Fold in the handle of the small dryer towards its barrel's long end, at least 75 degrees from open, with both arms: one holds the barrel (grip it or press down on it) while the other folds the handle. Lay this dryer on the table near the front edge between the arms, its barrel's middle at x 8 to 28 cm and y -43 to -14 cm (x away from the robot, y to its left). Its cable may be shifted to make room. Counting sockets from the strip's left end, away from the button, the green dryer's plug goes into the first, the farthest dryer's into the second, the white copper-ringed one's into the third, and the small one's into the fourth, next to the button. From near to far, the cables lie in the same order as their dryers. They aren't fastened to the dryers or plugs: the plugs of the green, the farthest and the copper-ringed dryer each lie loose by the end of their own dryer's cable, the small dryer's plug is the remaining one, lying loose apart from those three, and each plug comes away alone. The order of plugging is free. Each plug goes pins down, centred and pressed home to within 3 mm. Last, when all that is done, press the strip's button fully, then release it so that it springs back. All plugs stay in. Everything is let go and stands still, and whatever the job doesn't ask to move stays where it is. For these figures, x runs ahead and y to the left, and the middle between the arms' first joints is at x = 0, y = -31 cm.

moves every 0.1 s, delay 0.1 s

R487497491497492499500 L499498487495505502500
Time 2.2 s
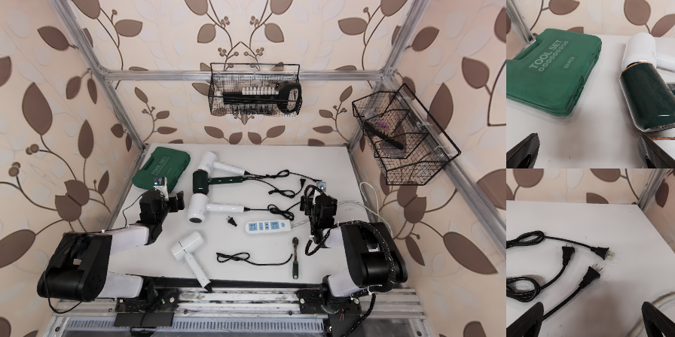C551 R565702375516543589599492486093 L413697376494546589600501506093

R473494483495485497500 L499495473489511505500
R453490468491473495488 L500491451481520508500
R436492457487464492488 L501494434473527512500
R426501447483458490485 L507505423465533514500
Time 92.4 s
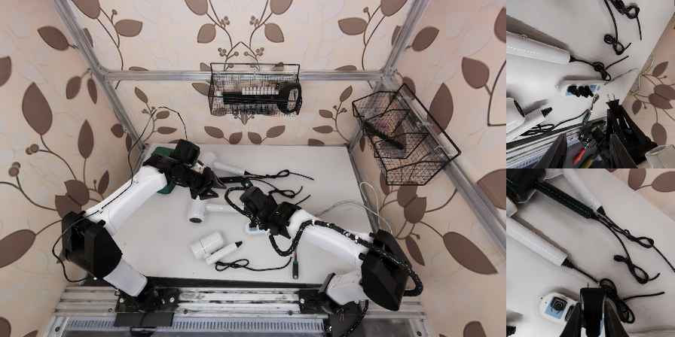C551 R505682355487574566586476544019 L470669358563577510570438535040

R538539479450525501490 L484497484503511506500
R534540477451525501490 L492497489502506504500
R531541476451524502490 L494497493502502502500
R523541474459519502490 L495496496
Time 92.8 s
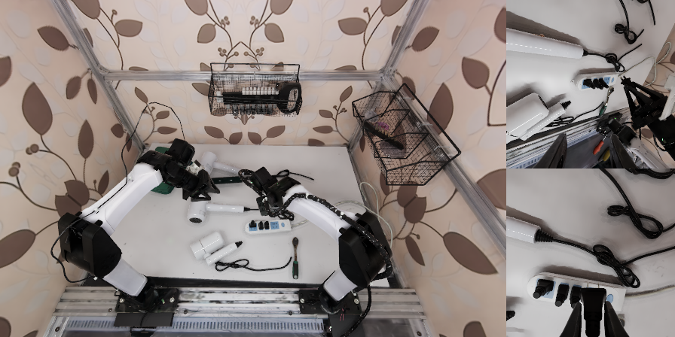C551 R516692356499595532596492525019 L465669355559581505577442526040

R515539475466515502490 L495496497
R506525476477509502490 L496496497
R500513481485505501490 L497498498
R499504485490503501490 L497501499
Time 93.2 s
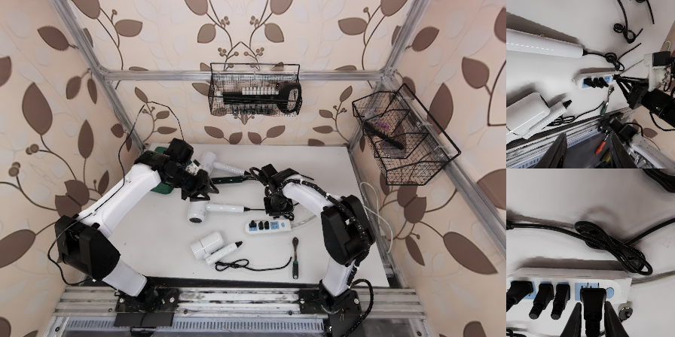C551 R521702353500600506599499511019 L465668354559581506578442524040

R500502487492502500490 L498503500
R502502488492502499490 L499503500
R502502488492501499490 L500503499
R502502490493501499490 L500502499
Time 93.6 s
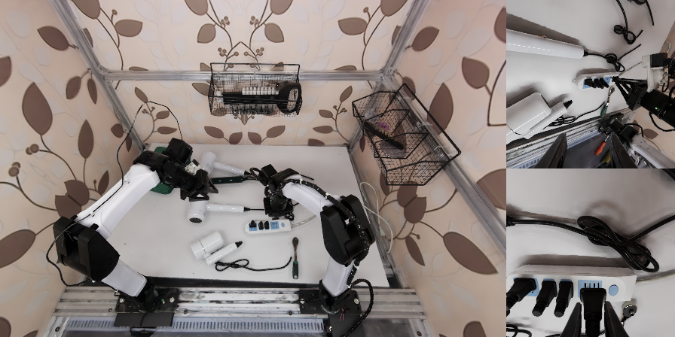C551 R521702352499600504599501510019 L464668354558581507578442524040

R502503493495500499490
R501502495497500499490
R501501498
hold
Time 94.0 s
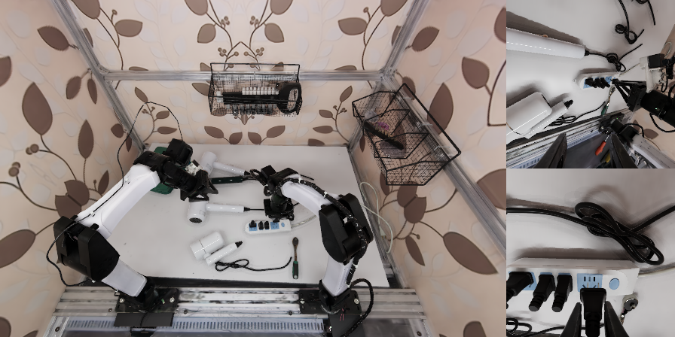C551 R521703350499600498600501510019 L464668354558581506578442524040

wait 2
R497502500501501500490
R495503499502502501490
R495505499503503501490
R496505499503502501490
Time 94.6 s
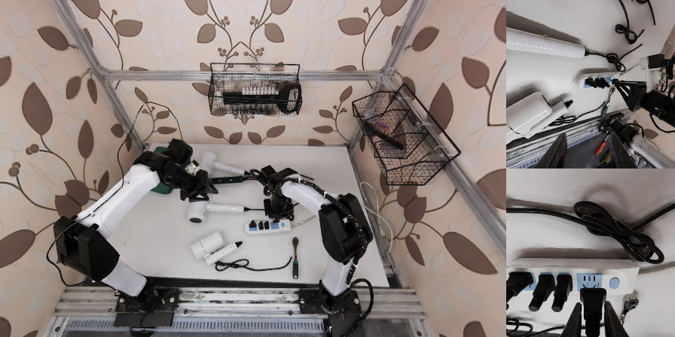C551 R521703350499600499600501508019 L464668354558581506578442524040

R497504497
R499502498
hold
R500501498
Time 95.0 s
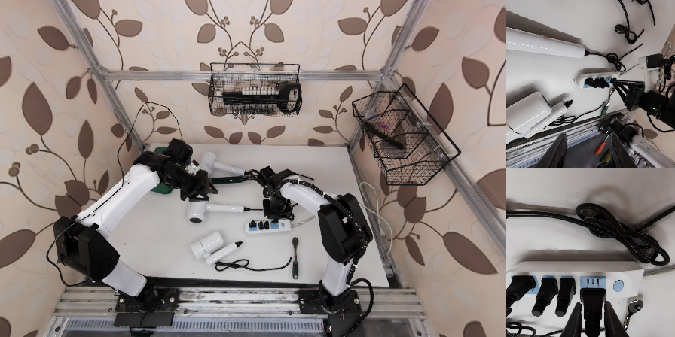C551 R520704350499600500600501506019 L464668354558581506578442525040

R500501498
hold
R500498500
R500497501
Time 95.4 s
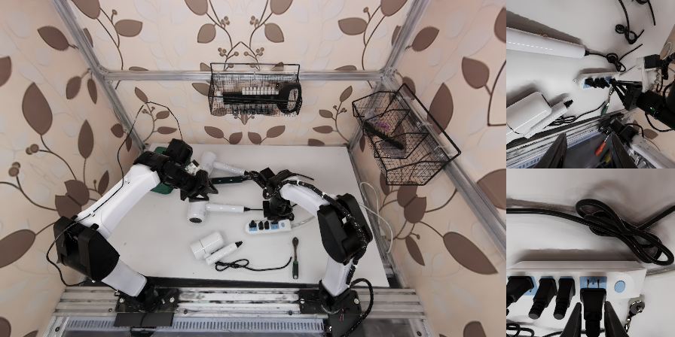C551 R520705349499600499600501507019 L464668354558581506578442525040

R500496501
R501498501
hold
hold
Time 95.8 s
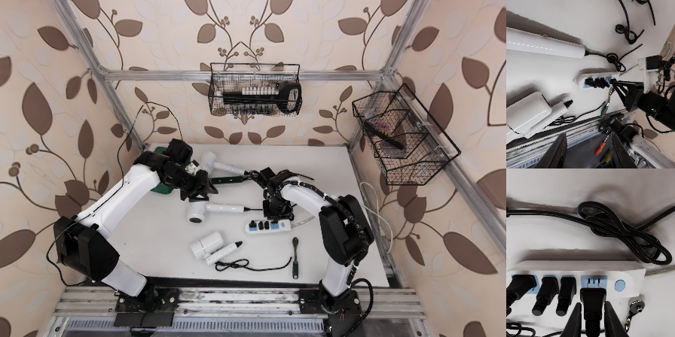C551 R520704349498600501600502507019 L464668354558581506578442525040

hold
R501503499498500499490
R501506499
R501507499497500498490
R501509499497500498490
R501512499497500499490
R501512498497500499490
R501511498497500499490
R501510499497500499490
R500509499
R501509499497500499490
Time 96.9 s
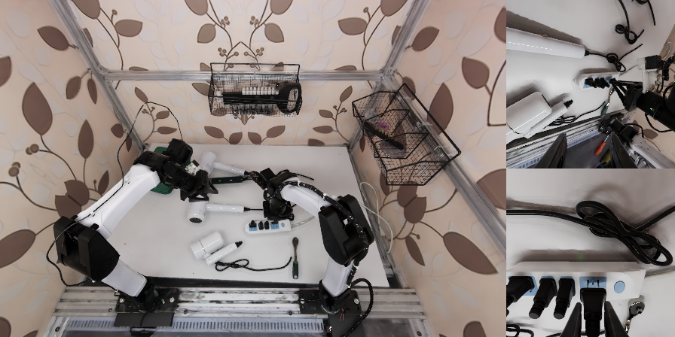C551 R520705349499600501600501507019 L464668354558581506578442525040

R501509499497500499490
R501507499
R500504499
hold
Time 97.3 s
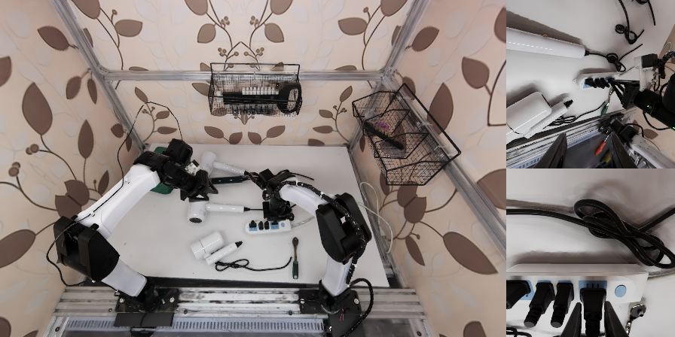C551 R520707349500600499600500507019 L464668354558581506578442525040

hold
hold
R501509498
R501519498500500501490
R502521497
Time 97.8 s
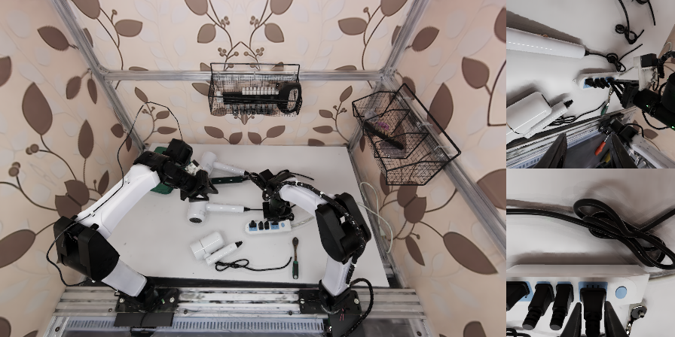C551 R520708349500600499600501507019 L464668354558581506578442525040

R501520497
R501512498
R501508497
R501508497
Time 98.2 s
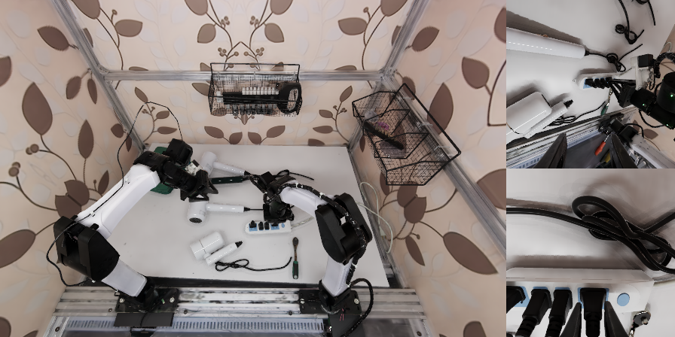C551 R520710349499600500600501507019 L464668354558581506578442525040

R501508497
R501508498
R501508499
R501508499
R500508499
R500508499
R500508499
R500508499
R500508499
R500508499
R501508499
R500508499
R500504499
R500501500500500500490
R500500500500500500514
R500499500500500500508
R500488500500500500506
R500476500
R501465500500500503500
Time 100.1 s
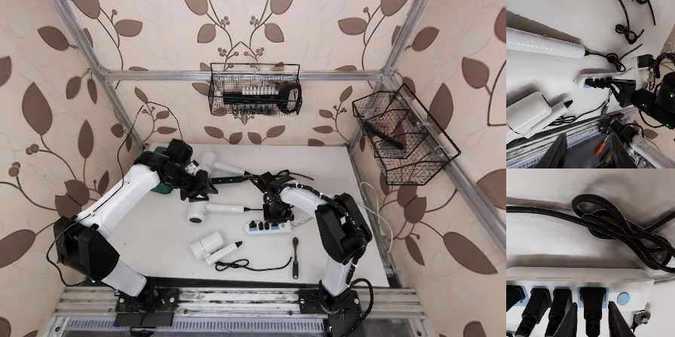C551 R520709348499600499600501507027 L464668354558581506578442525040

R501456501501500506500
R510464497500500513495
R517473494500500520495
R518493492499499521488
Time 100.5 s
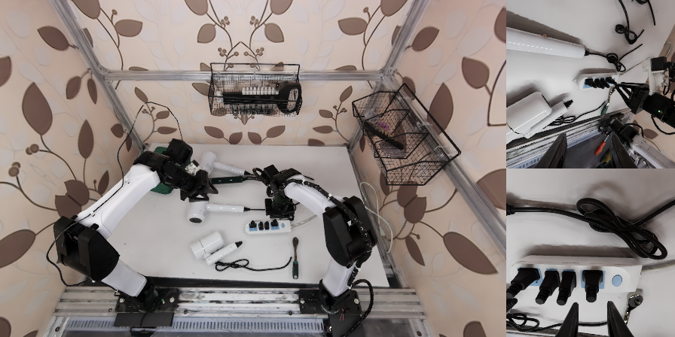C551 R522701349492600499600508505024 L464668354558581506578442525040

R513509492499497520490
R500519497501495515488
R493520502504495511493
R491515507506496507500
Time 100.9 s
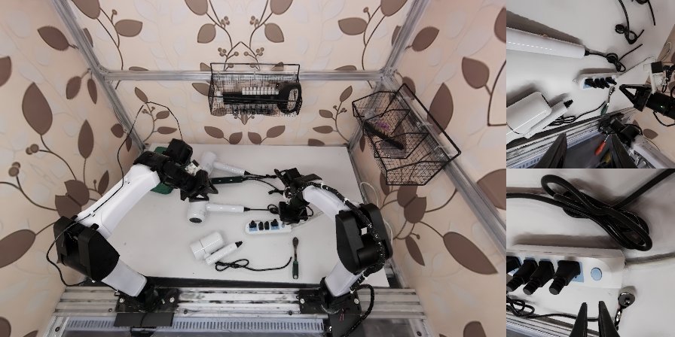C551 R529705345478597494598522501006 L464668354558581506578442525040

R492512509506497505496
R494511509505498504500
R495509507503498503500
R496508505502498502500
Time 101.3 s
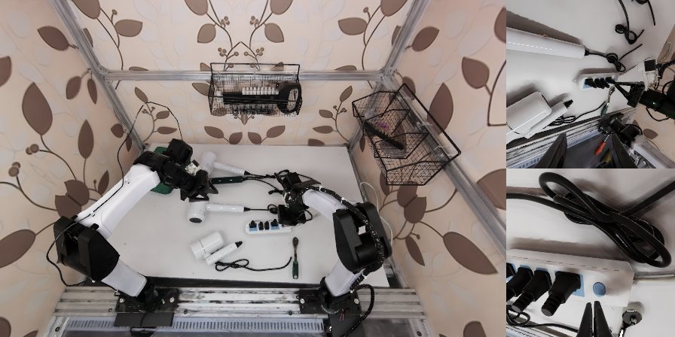C551 R528710345475597496597525503000 L464668354558581506578442525040

R496507505502498502500
R497506503502499502500
R497507501
R497507500
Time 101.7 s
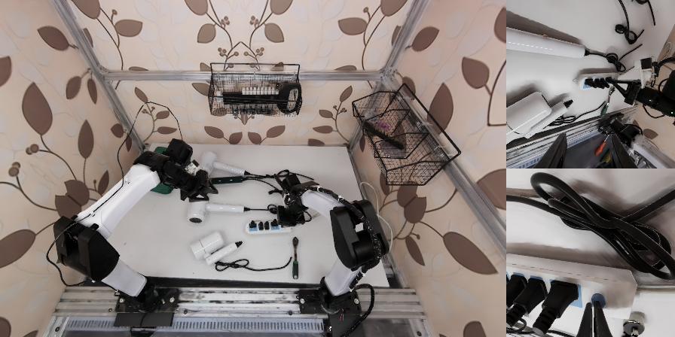C551 R528713346474597496597526504000 L464668354558581506578442525040

R498507500501499502500
R498506500
R499506499
R499506499
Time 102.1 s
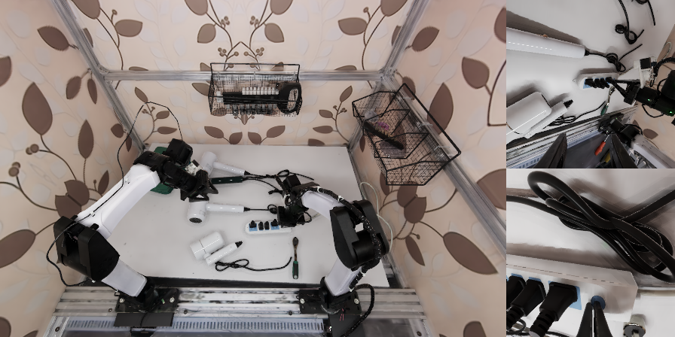C551 R528713346474596496596527503000 L464668354558581506578442525040

R499506499
R499506499
R499506499
R499506499
R499506499
R499506499
R499506499
R499506499
R499506499
R499506499
R499496499
R500486499
R504473500500499498514
R508460501501499496512
R516449503503498492531
R524444502503498489522
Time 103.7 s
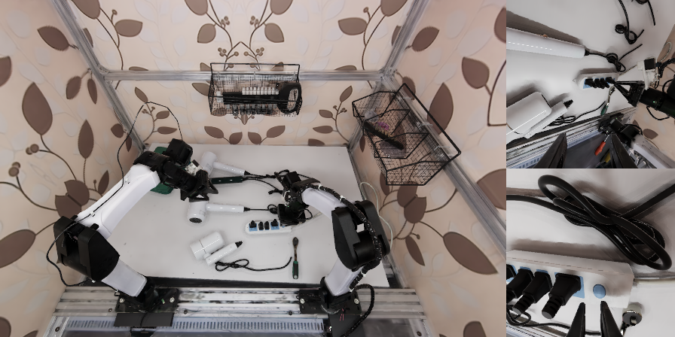C551 R528708346475597495597525503017 L464668354558581506578442525040

R528447499502498487528
R530453496501499486517
R523469493500499489509
R516481492500499493500
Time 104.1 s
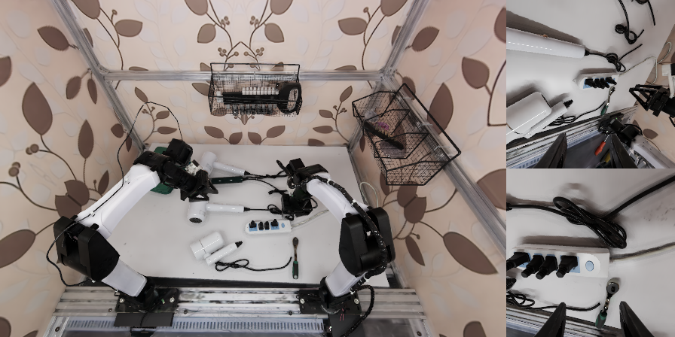C551 R534694348485599498599515504049 L464668354558581506578442525040

R510488494500499496500
R507490498
R505490500503499499500
R504490502503499499500
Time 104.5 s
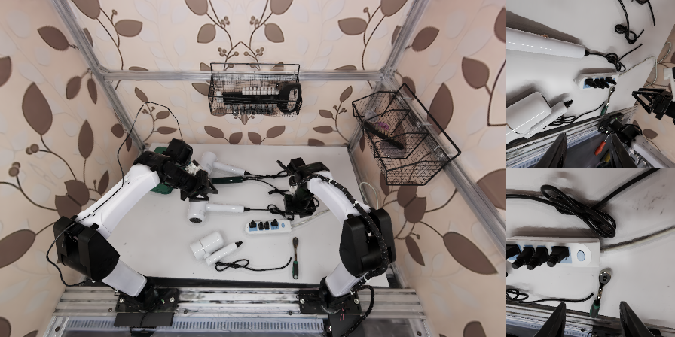C551 R536692346489599495599511504049 L464668354558581506578442525040

R502490503504499500500
R501492503
R500496501
hold
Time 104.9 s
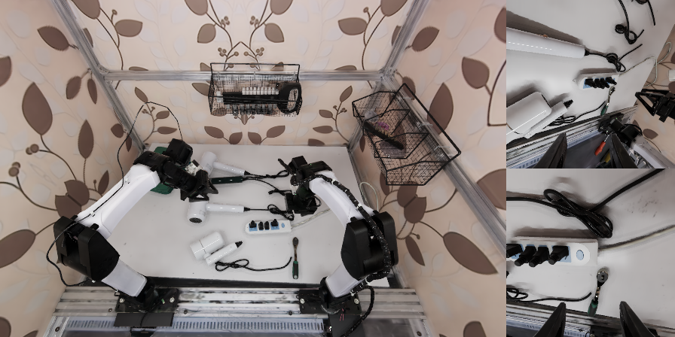C551 R537690347489599498599511506049 L464668354558581506578442525040

hold
hold
hold
hold
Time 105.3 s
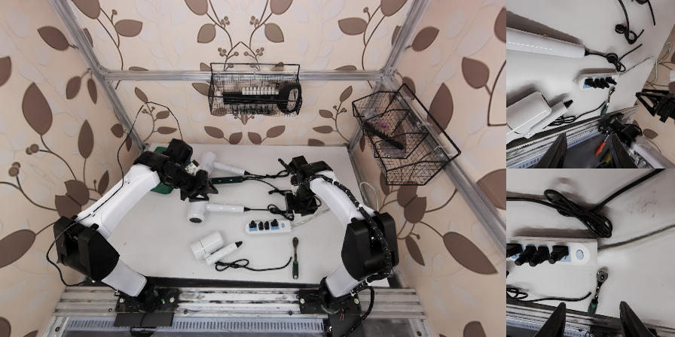C551 R537690347489599498599511506049 L464668354558581506578442525040

hold
hold
hold
hold
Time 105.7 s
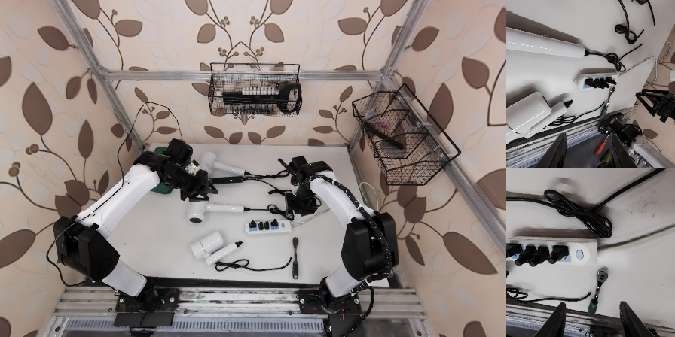C551 R537690347489599498599511506049 L464668354558581506578442525040

hold
hold
hold
hold
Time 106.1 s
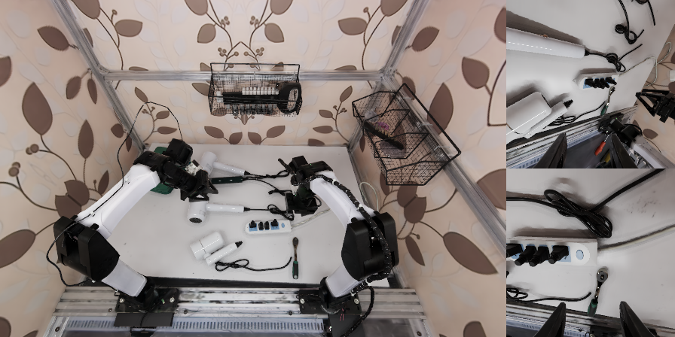C551 R537690347489599498599511506049 L464668354558581506578442525040

done
